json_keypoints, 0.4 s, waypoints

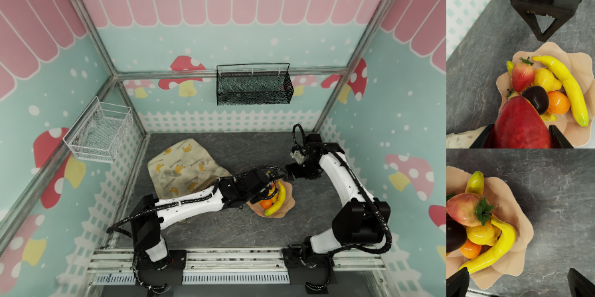R 295 -286 172, 15 12 -98, 14 -99 -10, 94. L 238 -106 211, 55 -50 -67, -82 -47 -32, 50. Camera -128 43 903, 63 0 -77, -1 -100 -1
{"right": {"points": [277.0, -300.3, 289.6, 287.4, -230.2, 177.4, 303.4, -342.3, 166.5]}, "left": {"points": [171.7, -46.0, 291.4, 209.5, -122.5, 200.0, 266.6, -89.4, 222.7]}}

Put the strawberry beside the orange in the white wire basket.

{"right": {"points": [288.4, -189.5, 283.9, 294.2, -136.4, 164.6, 273.6, -238.1, 163.4]}, "left": {"points": [177.2, 45.4, 342.8, 233.8, -24.6, 257.1, 279.0, 17.4, 277.3]}}
